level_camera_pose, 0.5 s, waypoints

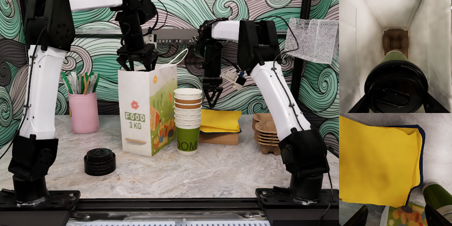R 146 257 1020, 1 100 4, -7 4 -100, 79. L -88 147 936, 15 93 34, 90 1 -43, 71. Camera 403, 0 28 96, 100 0 0
R537564505501600504493504400079 L478537484515593534590501457071

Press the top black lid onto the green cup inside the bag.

R537564505501600504493504400080 L478548484507599515590501457068
